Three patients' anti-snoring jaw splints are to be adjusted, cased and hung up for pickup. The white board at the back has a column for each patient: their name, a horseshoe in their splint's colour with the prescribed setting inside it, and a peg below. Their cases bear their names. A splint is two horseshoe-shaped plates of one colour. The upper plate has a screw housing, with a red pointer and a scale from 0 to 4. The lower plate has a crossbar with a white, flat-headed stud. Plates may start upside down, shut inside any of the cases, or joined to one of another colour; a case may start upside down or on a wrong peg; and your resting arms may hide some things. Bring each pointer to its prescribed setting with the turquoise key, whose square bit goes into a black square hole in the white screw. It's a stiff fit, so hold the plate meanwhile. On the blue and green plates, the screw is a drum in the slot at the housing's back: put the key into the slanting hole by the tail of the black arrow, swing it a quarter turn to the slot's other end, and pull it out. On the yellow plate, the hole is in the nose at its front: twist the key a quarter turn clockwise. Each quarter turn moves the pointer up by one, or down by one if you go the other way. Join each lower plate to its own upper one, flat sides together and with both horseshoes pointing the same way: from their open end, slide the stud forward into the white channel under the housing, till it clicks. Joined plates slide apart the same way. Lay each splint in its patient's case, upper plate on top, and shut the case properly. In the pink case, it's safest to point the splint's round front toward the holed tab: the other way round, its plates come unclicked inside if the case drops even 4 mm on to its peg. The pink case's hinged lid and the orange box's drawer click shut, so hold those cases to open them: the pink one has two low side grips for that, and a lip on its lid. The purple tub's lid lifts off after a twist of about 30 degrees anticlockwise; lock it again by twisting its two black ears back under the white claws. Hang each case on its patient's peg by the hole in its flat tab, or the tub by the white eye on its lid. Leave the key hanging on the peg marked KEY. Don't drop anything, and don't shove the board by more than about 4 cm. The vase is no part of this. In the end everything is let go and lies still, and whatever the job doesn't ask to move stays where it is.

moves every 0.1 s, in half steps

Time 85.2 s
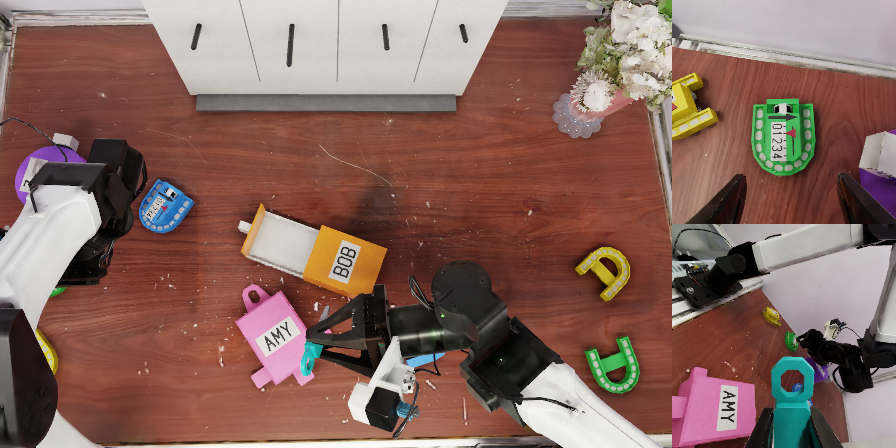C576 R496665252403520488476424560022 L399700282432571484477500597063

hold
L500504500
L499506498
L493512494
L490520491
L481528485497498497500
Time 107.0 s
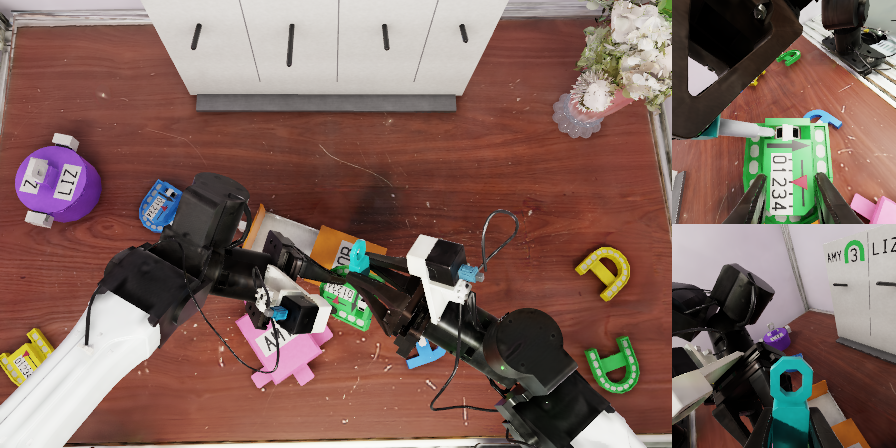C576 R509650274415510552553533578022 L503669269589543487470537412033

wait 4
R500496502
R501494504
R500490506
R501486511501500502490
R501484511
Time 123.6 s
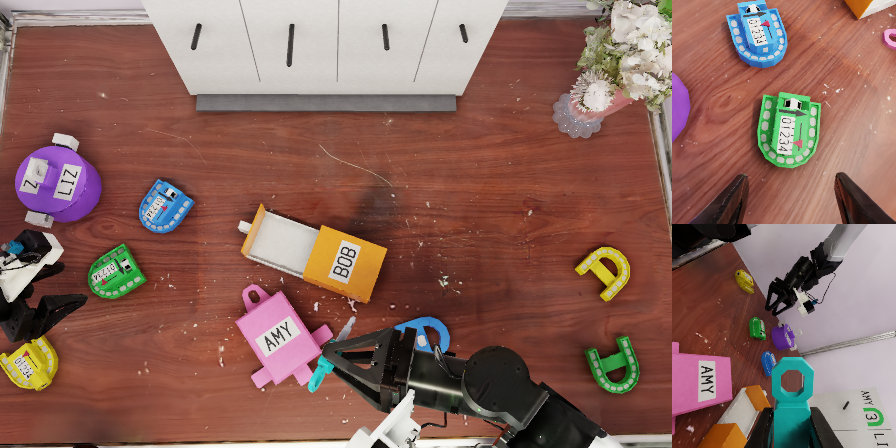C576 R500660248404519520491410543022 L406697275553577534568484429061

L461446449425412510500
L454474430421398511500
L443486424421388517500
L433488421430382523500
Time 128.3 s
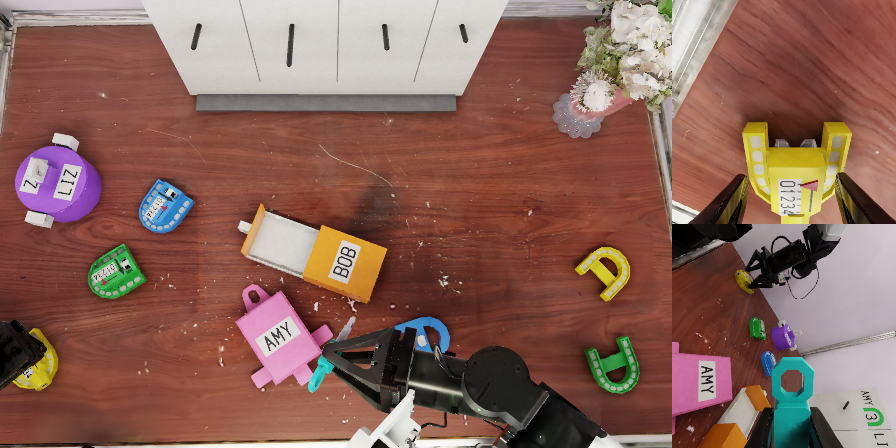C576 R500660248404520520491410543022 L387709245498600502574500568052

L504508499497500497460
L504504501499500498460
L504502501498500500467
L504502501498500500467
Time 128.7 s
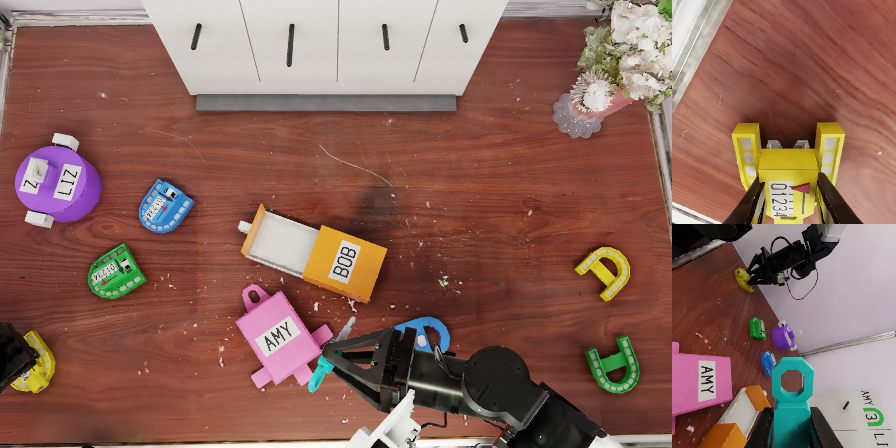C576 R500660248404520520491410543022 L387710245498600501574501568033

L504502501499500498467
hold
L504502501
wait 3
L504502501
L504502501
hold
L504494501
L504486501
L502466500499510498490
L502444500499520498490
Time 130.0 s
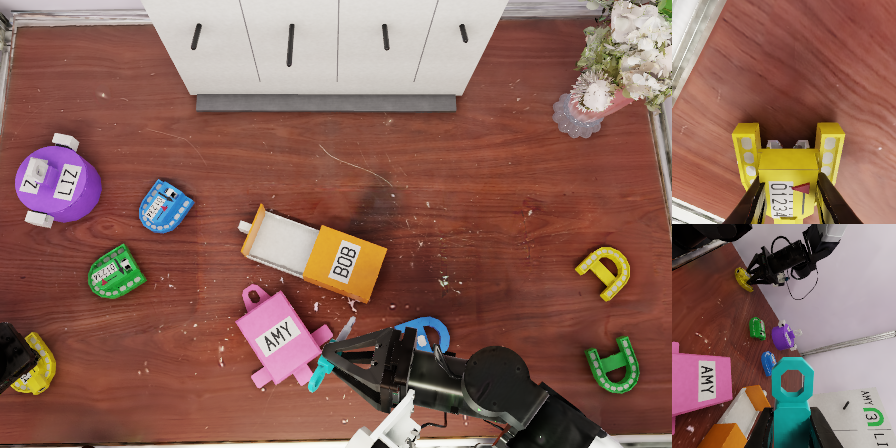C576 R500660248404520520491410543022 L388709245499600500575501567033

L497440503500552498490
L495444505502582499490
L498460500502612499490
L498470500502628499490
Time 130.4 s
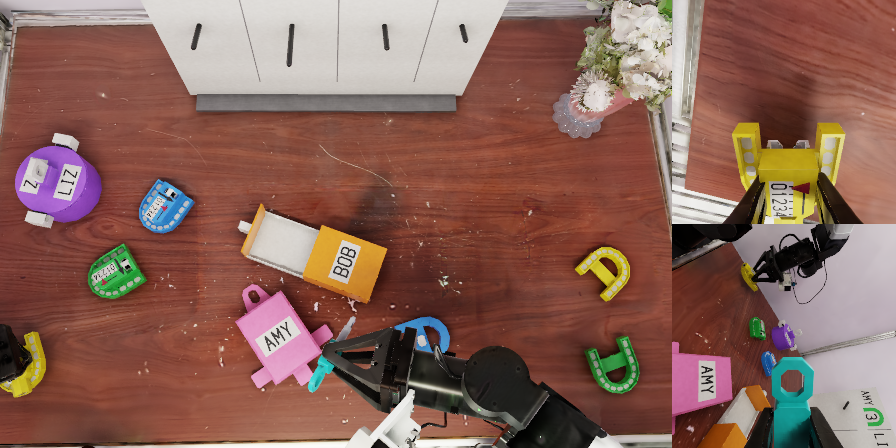C576 R500660248404520520491410543022 L387704245500600499591500541033

L496474501504638499490
L489472503506644500490
L486474505506642500490
L488478505507638498490
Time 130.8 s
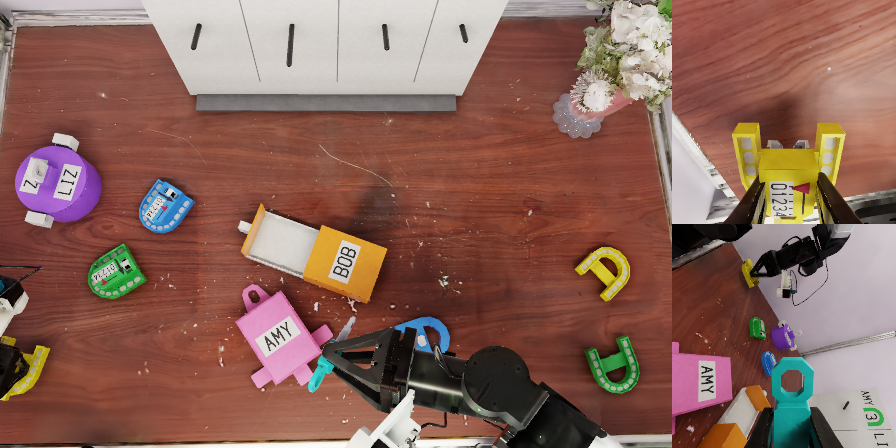C576 R500660248404520520491410543022 L387703245502600498595498469033

L492496506507612498490
L495514505507586498490
L497528505507552498490
L499538504505530497490
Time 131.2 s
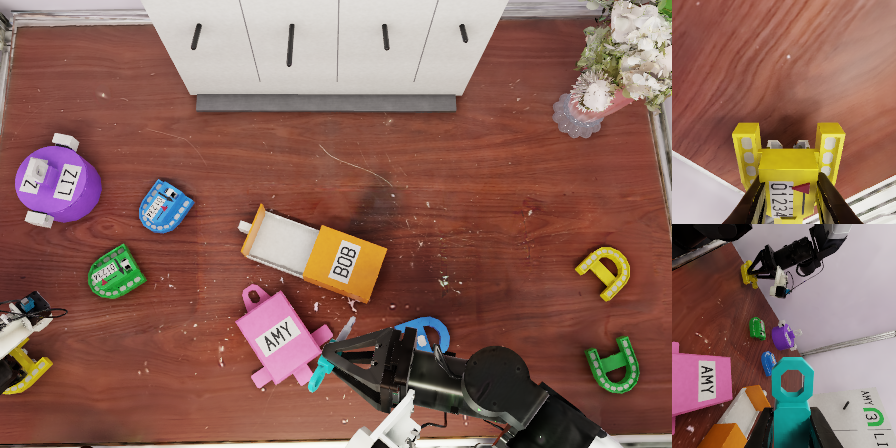C576 R500660248404520520491410543022 L386706245502600498575497434033

L499532506505514497490
L496522509506508500490
L496512509508504500490
L496508507506502500490
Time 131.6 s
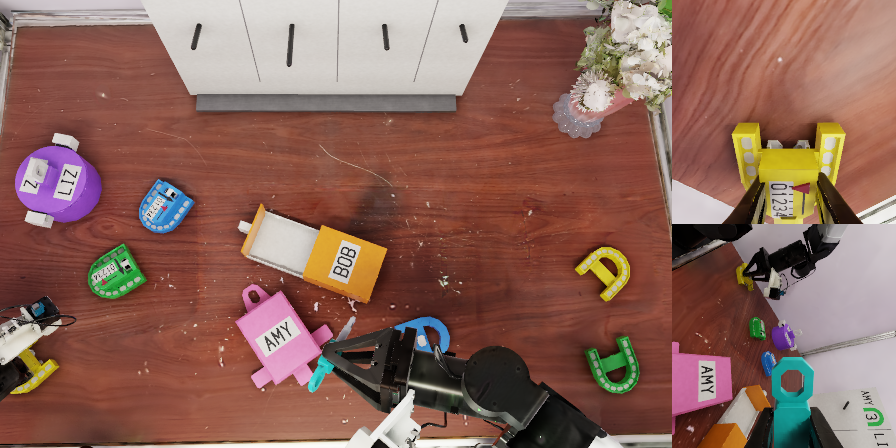C576 R500660248404520520491410543022 L386709245502600497572497430033

L499506506506500500490
L500506506507500498490
L501506504
L501506504
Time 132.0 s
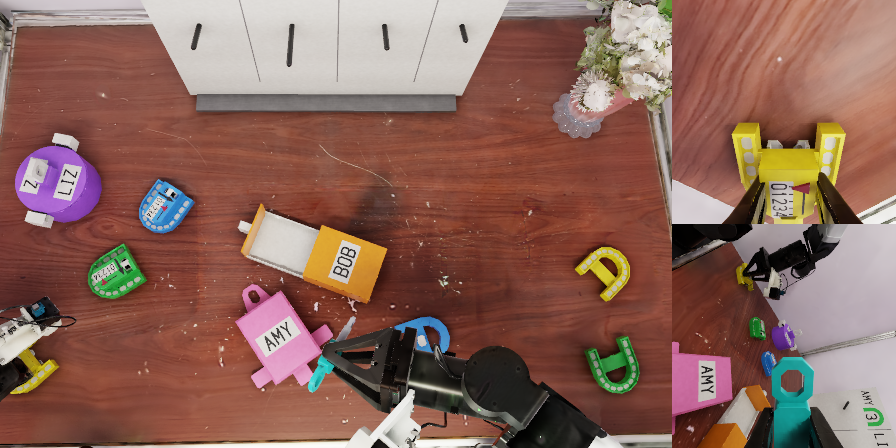C576 R500660248404520520491410543022 L386709245502600497571497430033

L501506504
L501504504
L503504505
L503504505
L501504504505498497523
L501504502505498497523
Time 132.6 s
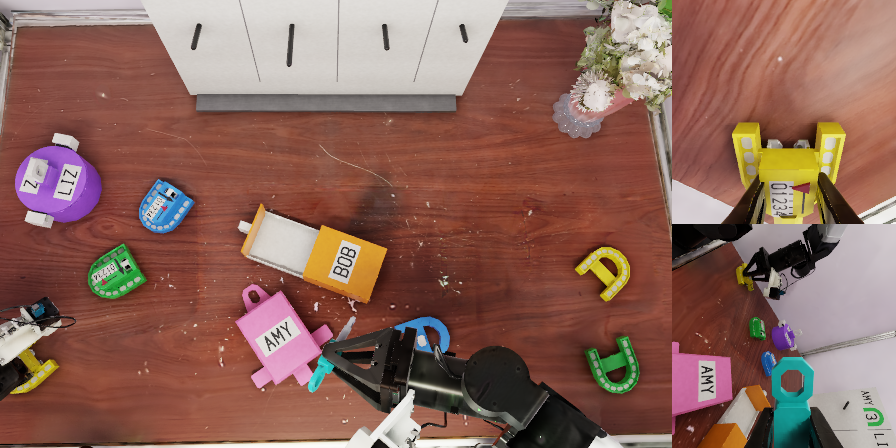C576 R500660248404520520491410543022 L386710245501600498571498430044

L501504502505498497521
hold
L501482502
L502466500
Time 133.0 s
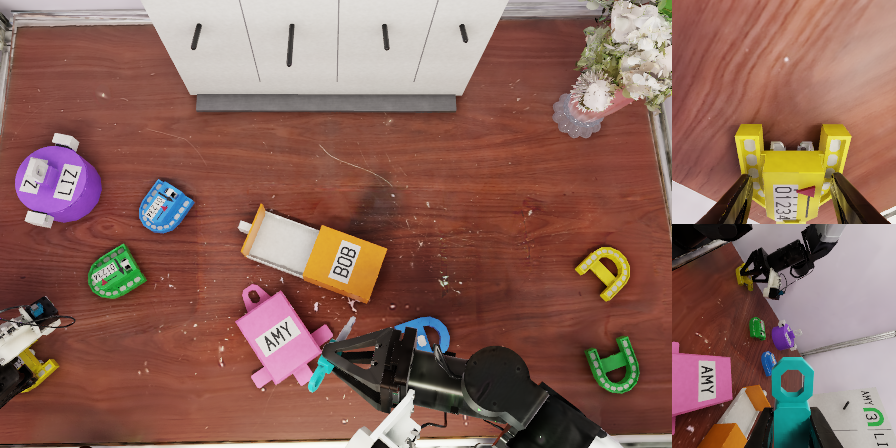C576 R500660248404520520491410543022 L386710245502600499572498431055

L505438497500494498500
L505412497501488502500
L518412488499458504509
L534426472495430503509
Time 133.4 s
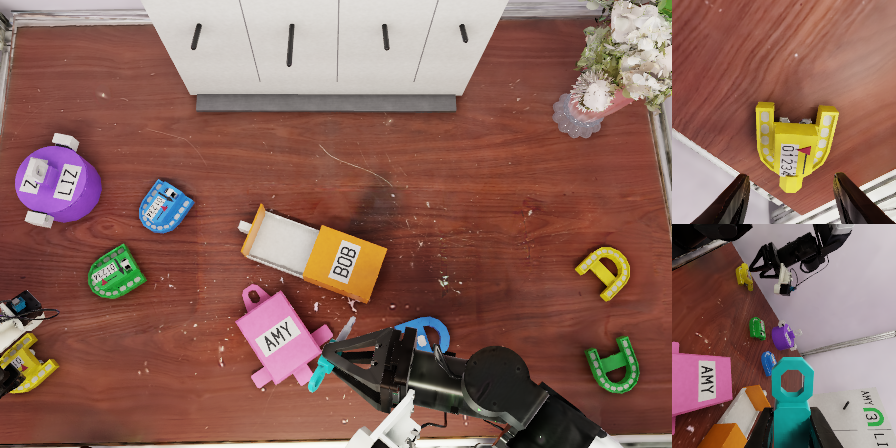C576 R500660248404520520491410543022 L386700245500600502578501438061

L551450455491400502505
L557460448489380503500
L558468444488368507500
L559472439487360509500
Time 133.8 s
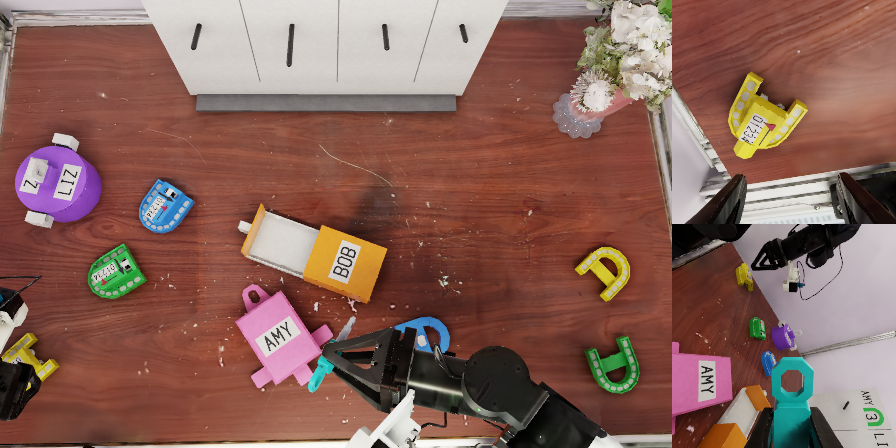C576 R500660248404520520491410543022 L393694240499600500599501487063

L557474438489356512500
L553472439490354514500
L538478450492354516500
L524486463491354518500
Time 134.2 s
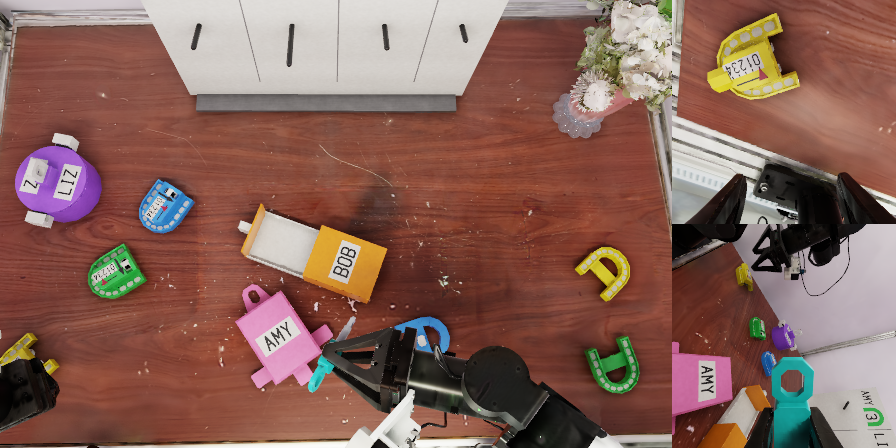C576 R500660248404520520491410543022 L401691234496600496586505551063

L497498487493354521500
L473506508496354526500
L455512524498354531500
L440510540503356536500
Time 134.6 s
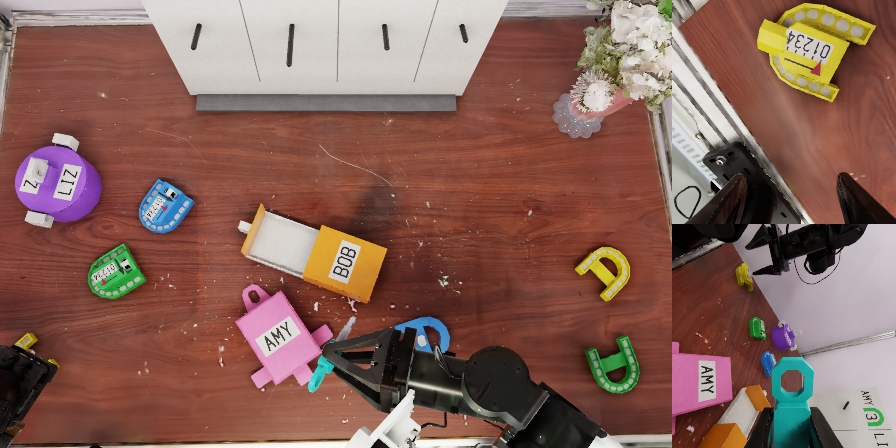C576 R500660248404520520491410543022 L401694234496599487534514593063

L433504551508358543500
L428500556511358546500
L430502554513362547500
L433502551513366547500
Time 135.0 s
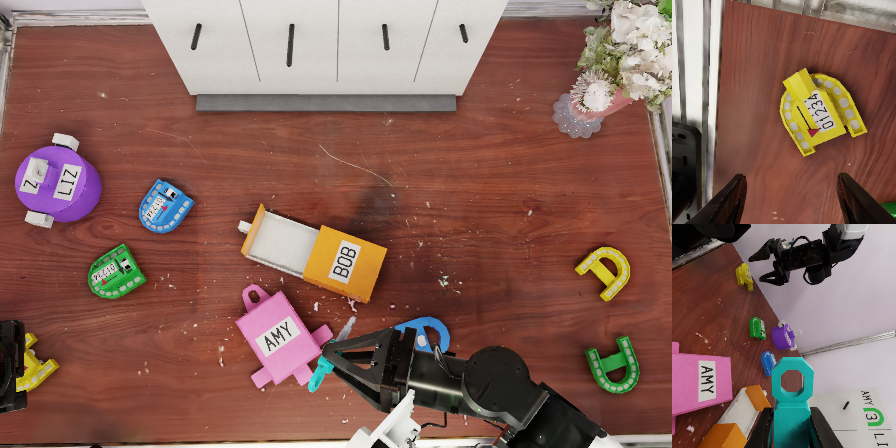C576 R500660248404520520491410543022 L395697241492598484474514596063

L445498540510392542500
L453492529508418535500
L467488516503448528500
L475486508501470521500
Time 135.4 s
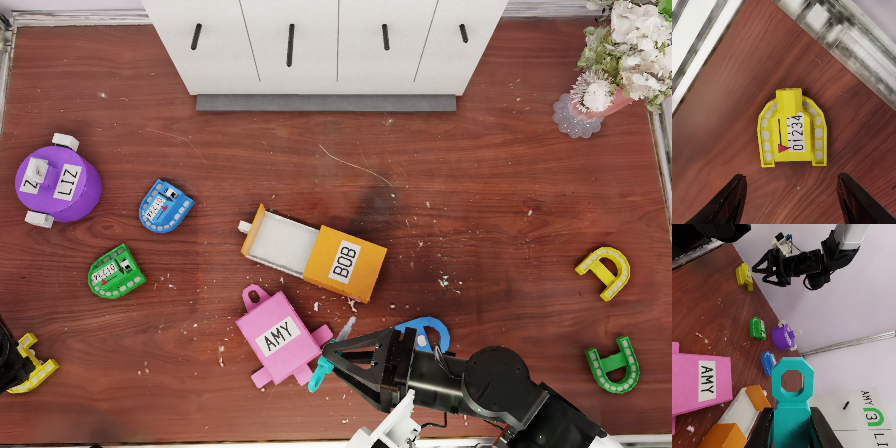C576 R500660248404520520491410543022 L390699246487598483432504573063

L481484501498486516500
L484484500497494514500
L484484498497496512500
L486484498497498512500
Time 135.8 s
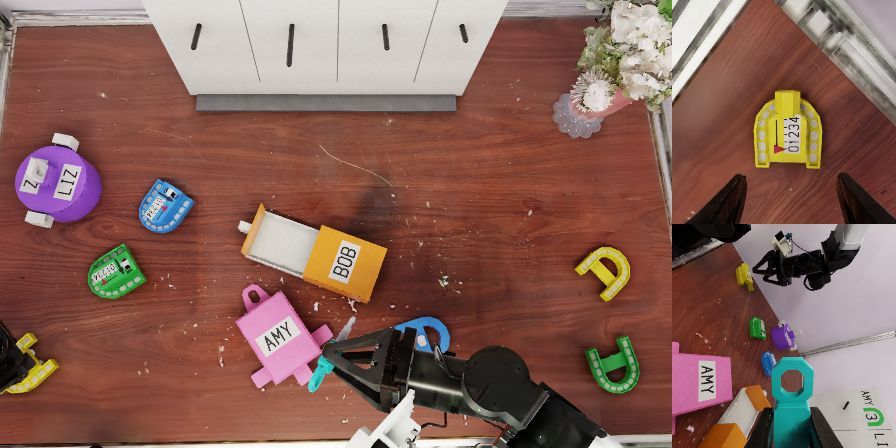C576 R500660248404520520491410543022 L389698246485597483429502570063

L488486499496500509500
L493490496496500507500
L497494495
L501498494
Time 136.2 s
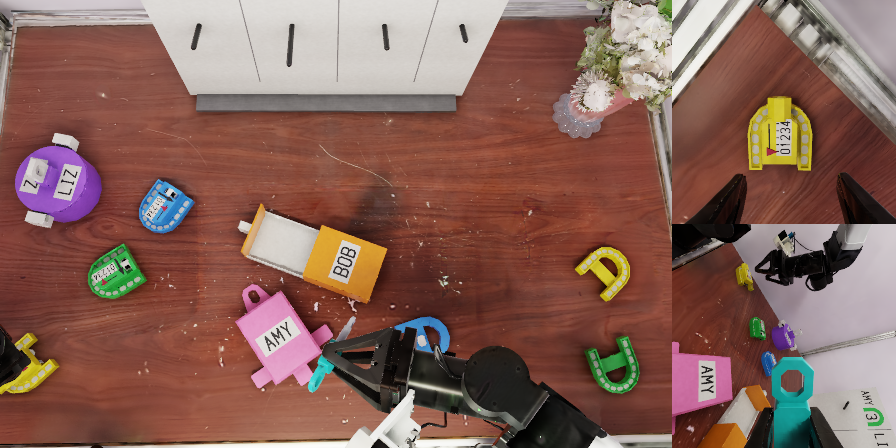C576 R500660248404520520491410543022 L387697247481596481428499570063

L503500495
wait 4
L502504499
L502506499
L501516494
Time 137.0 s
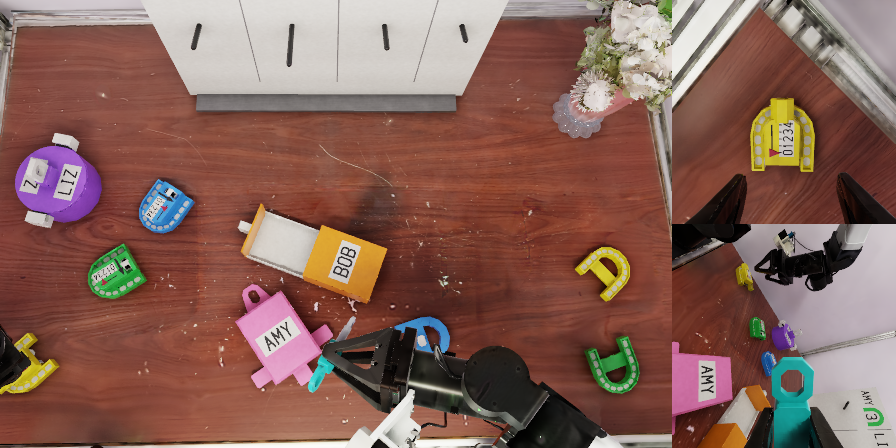C576 R500660248404520520491410543022 L387697246481596480428500570063

L502526492500502500500
L501538488
L496544491502504500500
L493532496
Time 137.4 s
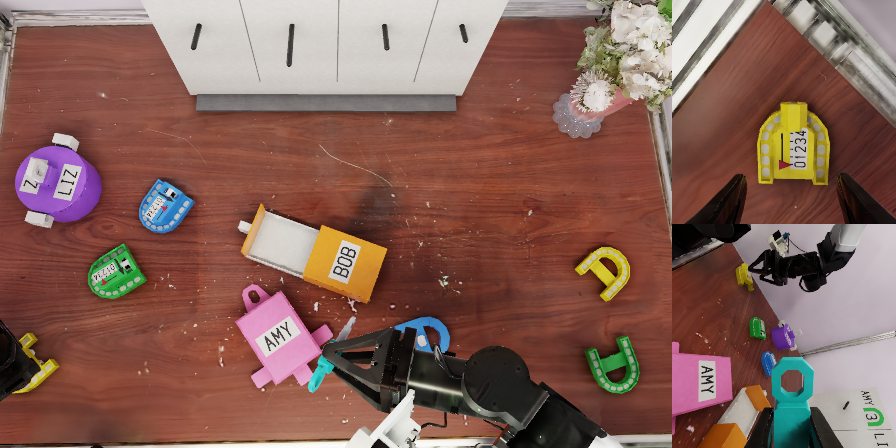C576 R500660248404520520491410543022 L389702244482596479429502570063

L490530499503504503500
L487530501
L489532495
L489526495
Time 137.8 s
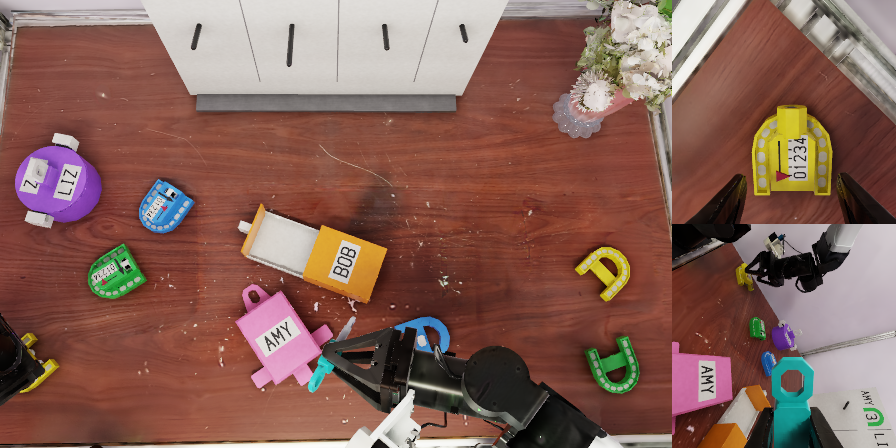C576 R500660248404520520491410543022 L388705244481596481430500571063

L489524495
L489526495
L491530494
L493526494
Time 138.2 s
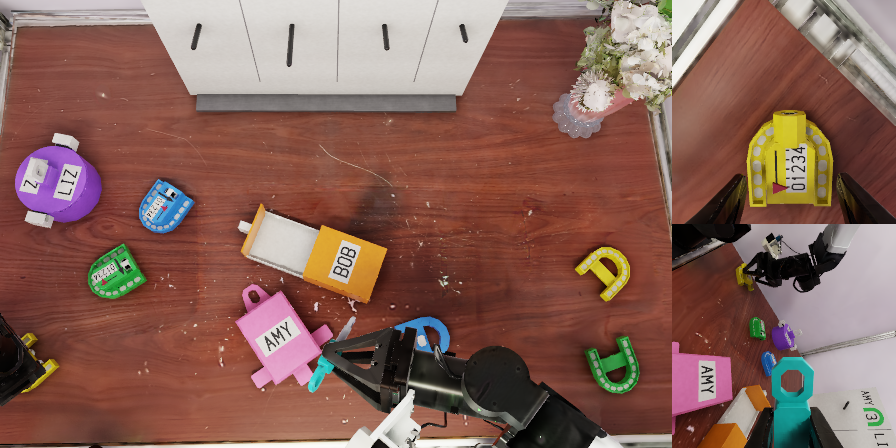C576 R500660248404520520491410543022 L387707244480596481430499571063

L493522494
L493520494
L494520492
L494518492
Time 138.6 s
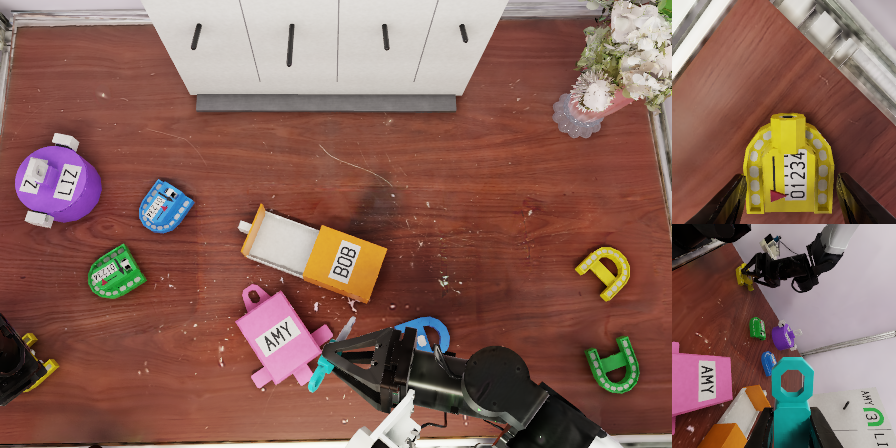C576 R500660248404520520491410543022 L387708244480596482430499571063

L496516493
L496514493
L496514493
L496514493
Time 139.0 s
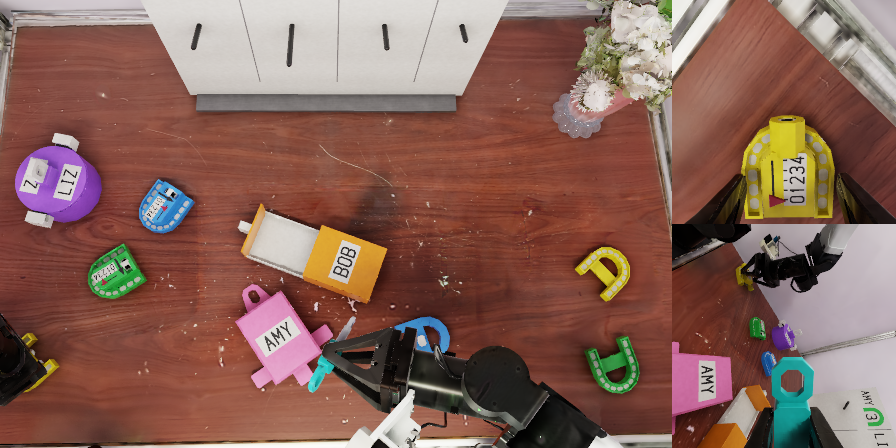C576 R500660248404520520491410543022 L387709244480596481430499571063

L497510495498500500460
L499506498500500500460
L498502500500500500460
L500502500500500500467
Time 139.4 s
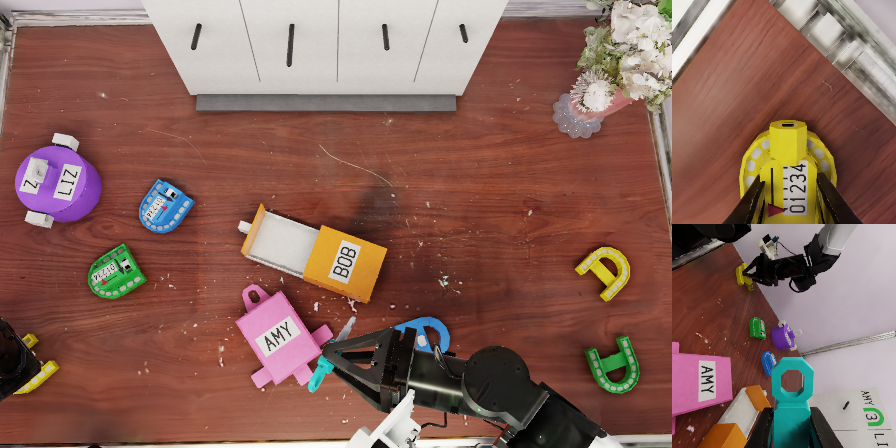C576 R500660248404520520491410543022 L386710243480596481430500571033

L500502500500500500467
L500502500500500500467
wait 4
R504496507488504505490 L500494500
R509492513477508511490 L500486500
R520482528448518524490 L504458501502502500490
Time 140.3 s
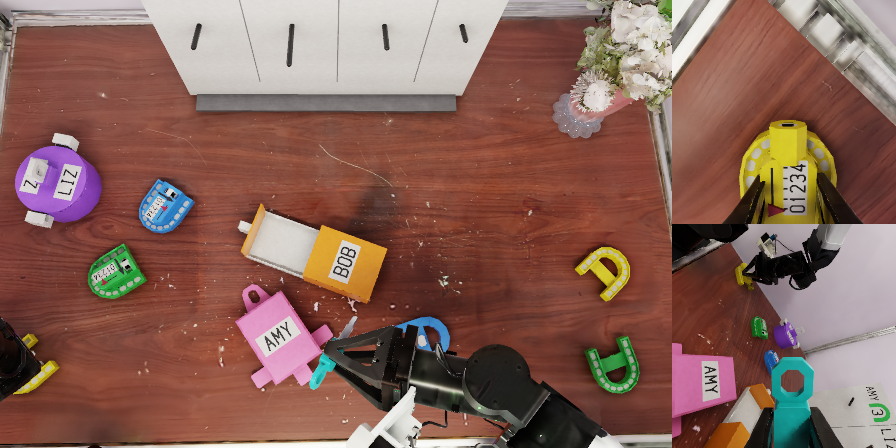C576 R500661248404520520492412547022 L386710243480596481430500571033

R530470543424526538490 L506430501504502499490
R538454555406530554490 L536406511517518498490
R539444557395528564490 L564394523532532496490
R539436557391524571490 L612406531548552490490
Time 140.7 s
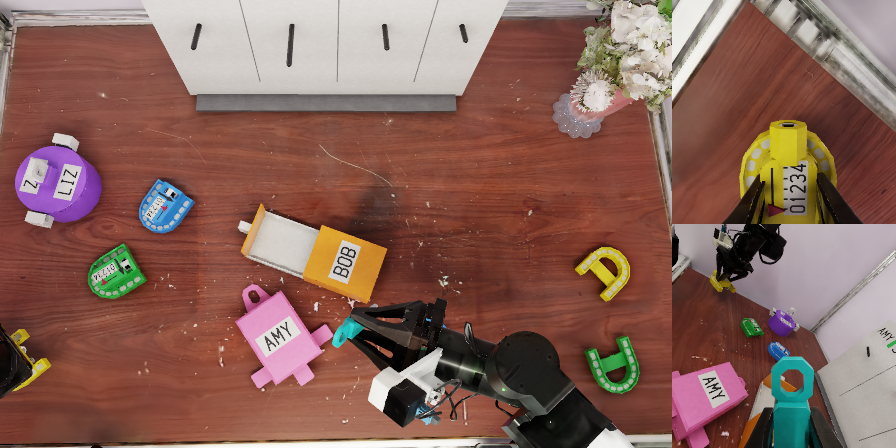C576 R508658259406512533521445581022 L390698245476597493437490577033

R540434555390520577490 L647422538558570484490
R540436555389514581490 L670438537561582478490
R541438558388510585490 L675444541564588475490
R543436558390504590490 L674442546567592474490
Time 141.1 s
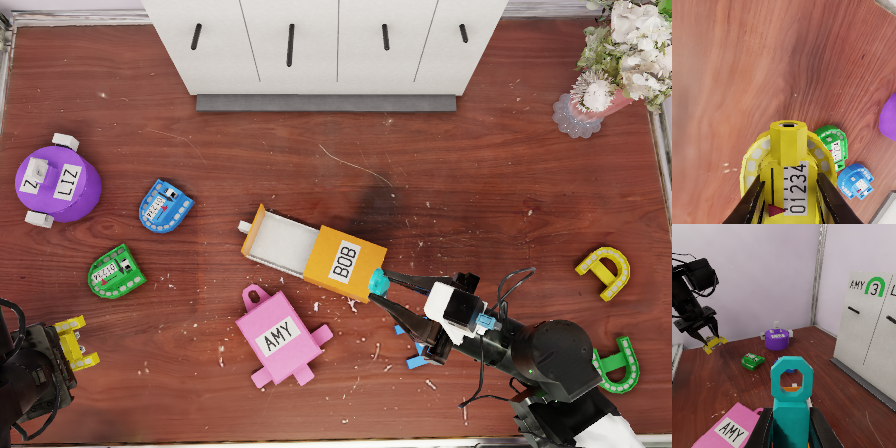C576 R515653271410499543543507590022 L413688250487594532471465589033

R543434558394500593490 L671438548567594474490
R544434555398494594490 L672430554570598475490
R543432550404490593490 L673422559575600474490
R532440529426488578490 L676418555579602473490
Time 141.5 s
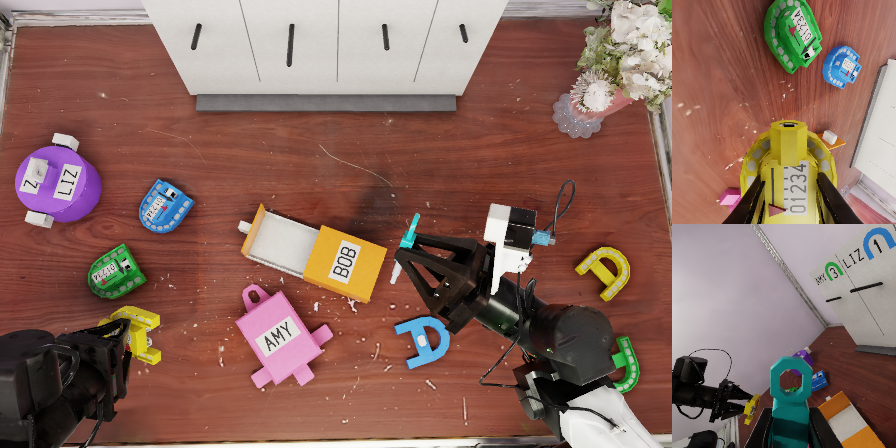C576 R523649282415487551530567567021 L437683256519579558510440579033

R518450509446488565490 L677410551584604470490
R506460491473490543490 L684404539589606467490
R502476486489494526490 L690400526593608466490
R499484487497498514490 L695394511599612461490
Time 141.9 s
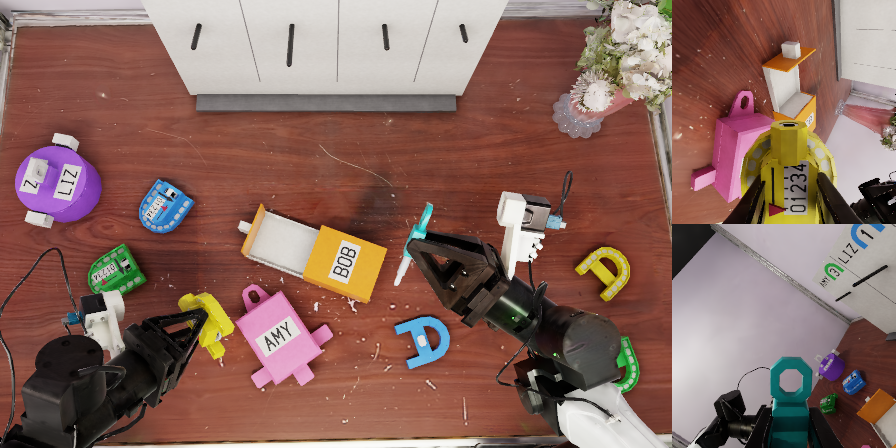C576 R524646282416480550512583554022 L462680259558557558534418546033

R498486491502500509490 L696388500602612458490
R500484498504502507490 L696378494607612453490
R502486499505504505490 L696366486613614446490
R502486499505504503490 L691354481617612439490
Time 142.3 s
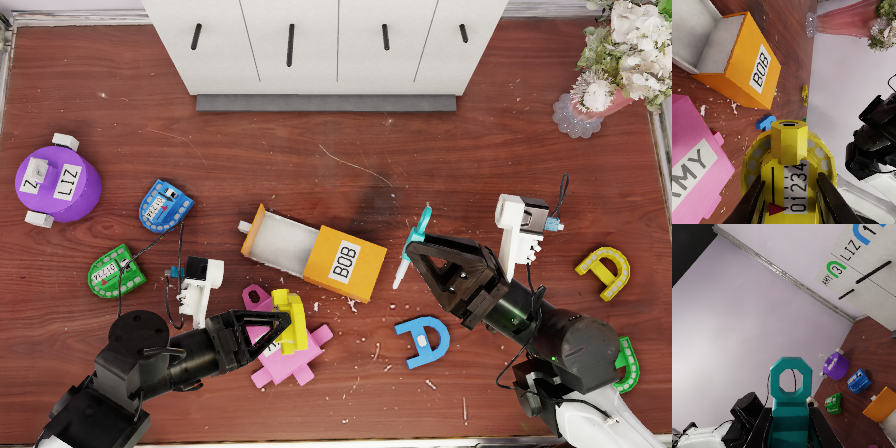C576 R524646281416479550511584553022 L488681260587535534535407506033

R502488499505502503490 L689352472618614433490
R502488499505502503490 L659346468609600435490
R502490499 L625344470601582437490
R502494500 L570360466579556448490
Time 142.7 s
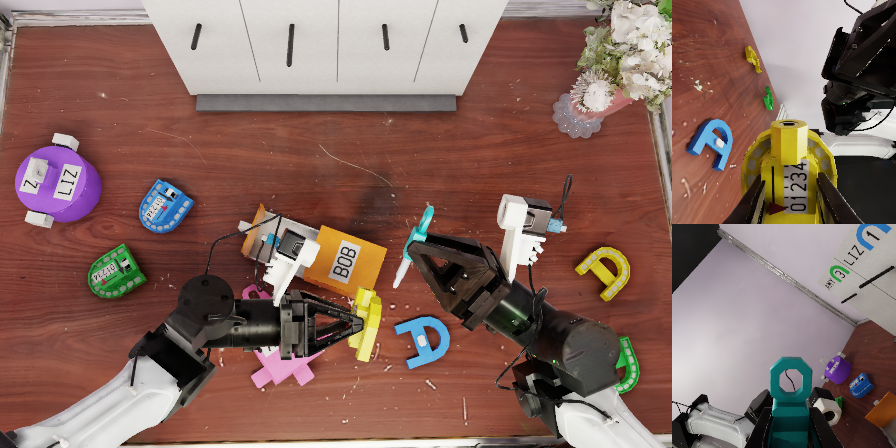C576 R524645281417476551510583555022 L511674261599510503511407466033

L530388464557536461490
L512418468540524473490
L511436474530518481490
L510444478525516484490
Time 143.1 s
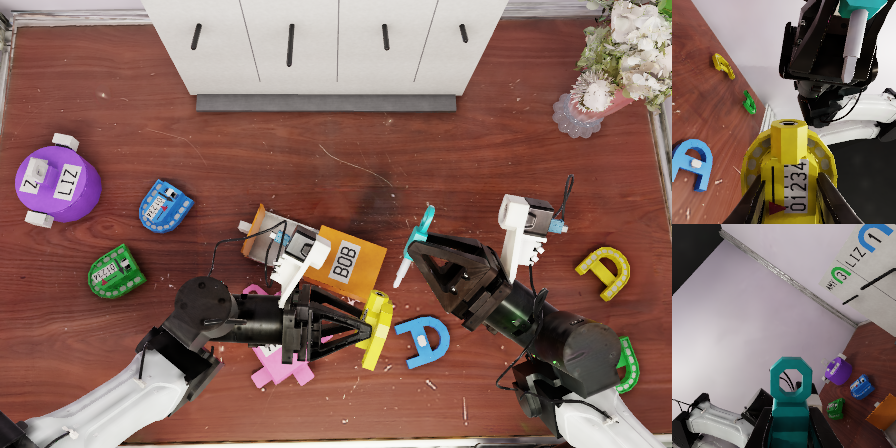C576 R524644281417476551510583555022 L512668259600502497500411454033

L509448480520514485490
L508452484518512486490
L505464489513508489490
L501478494508504494490
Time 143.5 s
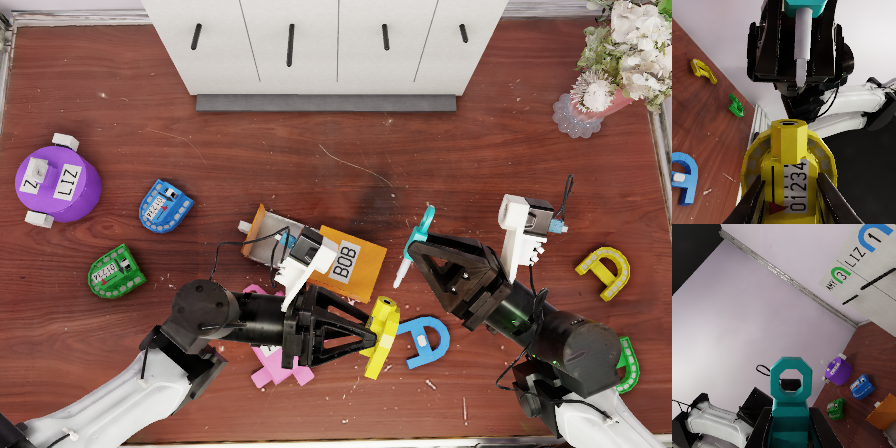C576 R524644281417476551510583555022 L514663257600497491492415447033

L500490498
L500496500
hold
hold
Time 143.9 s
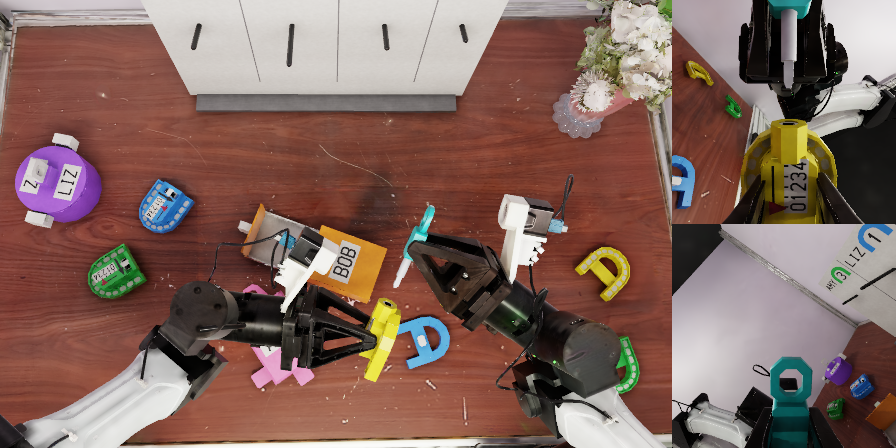C576 R524644281417476551510583555022 L514662257599496490491416446033

hold
hold
L499502504
L499502504
hold
L500502502
L500502502
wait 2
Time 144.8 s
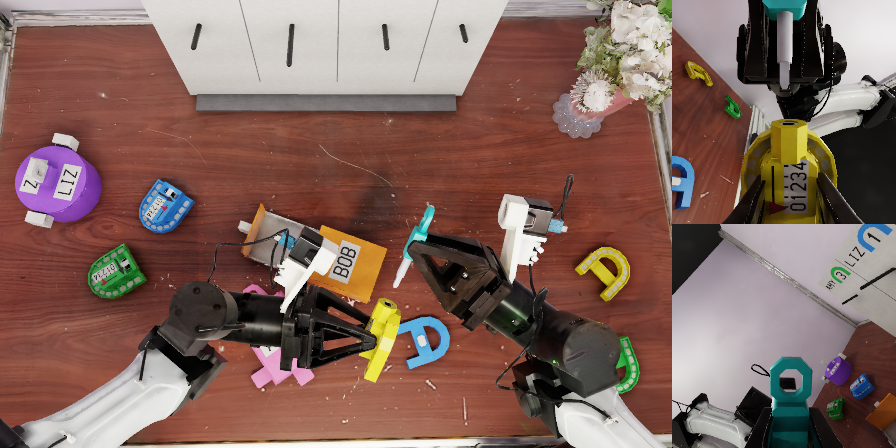C576 R524645281417476551510583555022 L514662257599496490491416446033

hold
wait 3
R499500498
R499502496499500498490
R498504491
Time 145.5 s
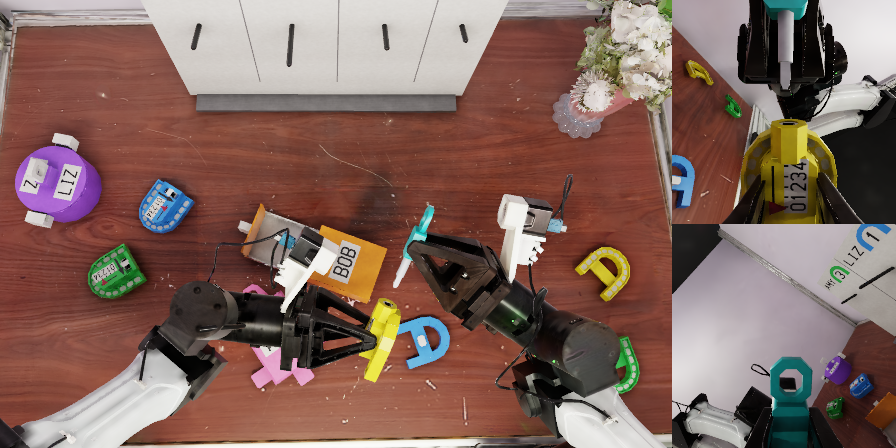C576 R524645281417476551510583555022 L514662257599496490491416447033

R496506484
R496504484501500496490
R498508485
R499512487
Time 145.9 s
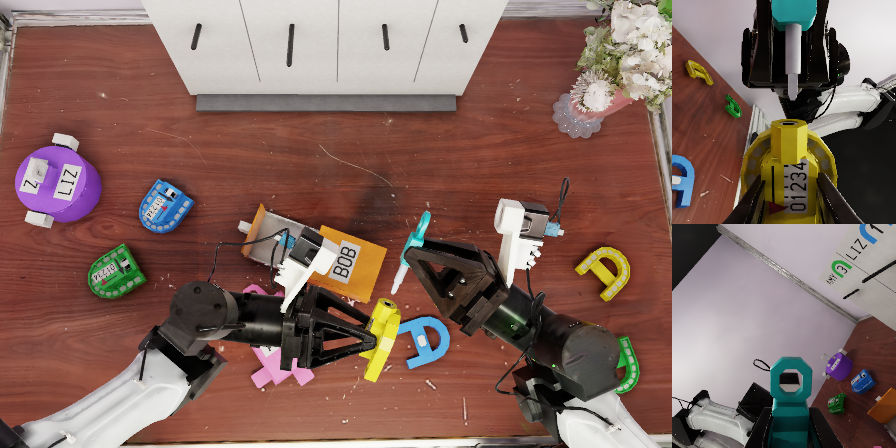C576 R523645279416478550510583554022 L514662257599496490491416447033

R499512487
R499512489
R502508492
R501504494
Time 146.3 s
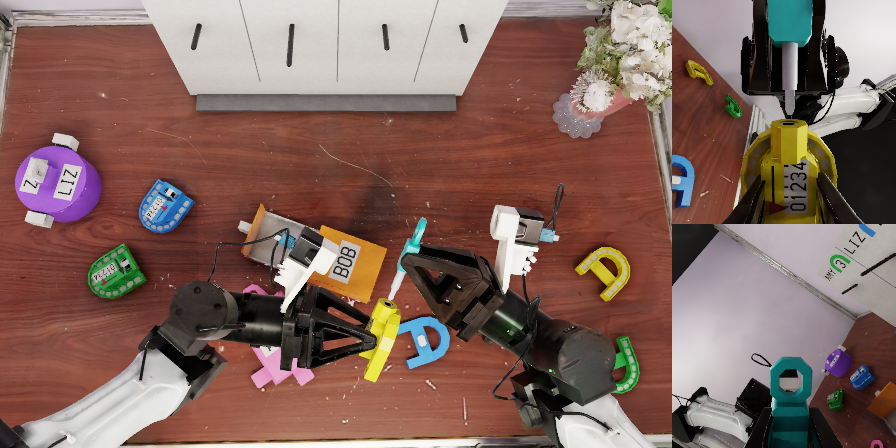C576 R522647278416479550510584553022 L514662257599496490491416447033

R503502497
R503500497
R503500497
R503500497
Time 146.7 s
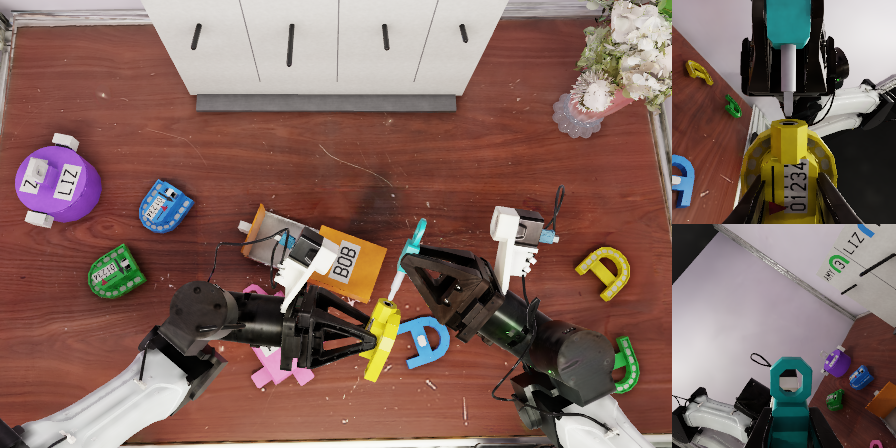C576 R522647278416479550511584553022 L514662257599496490491416447033

R503500497
hold
hold
hold
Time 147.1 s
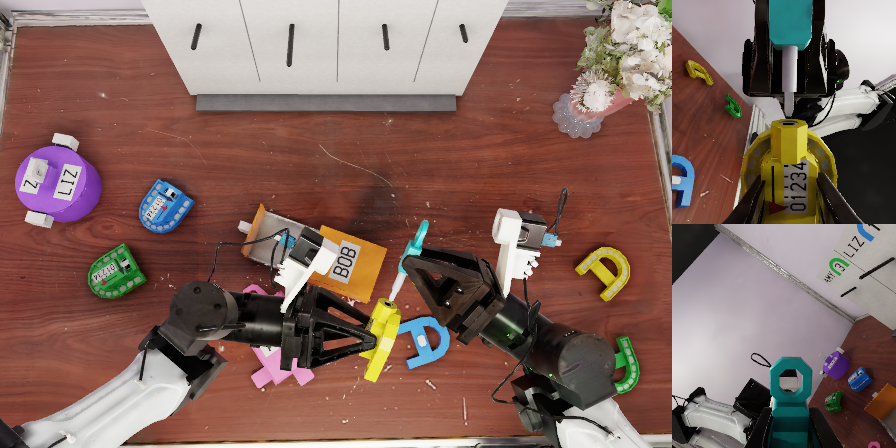C576 R523647277417478551512583554022 L514662257599496490491416447033

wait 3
R499502498
R499502498
R497504497
R497504497
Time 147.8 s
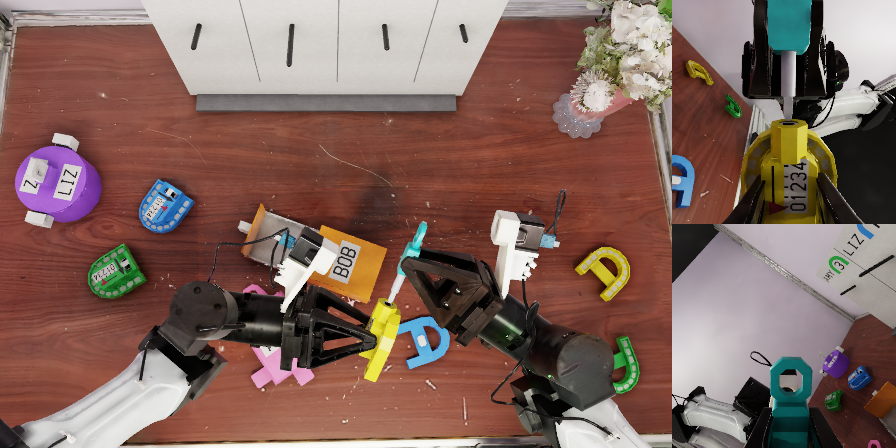C576 R523647277416479551512583554022 L514662257599496490491416447033

R497504495
R498504493
R498504491
R497506489
